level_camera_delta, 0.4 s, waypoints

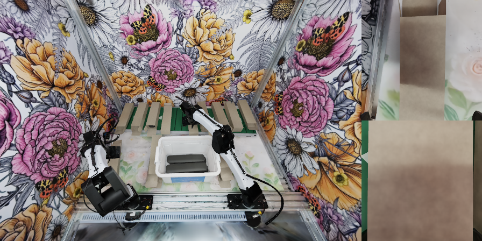R 64 794 689, 8 89 44, 99 -12 7, 88. L -439 737 405, -18 90 39, 98 12 17, 94. Camera 853, -2 74 67, 100 3 0

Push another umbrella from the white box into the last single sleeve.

R502479485497500498501 L500500500500500500501
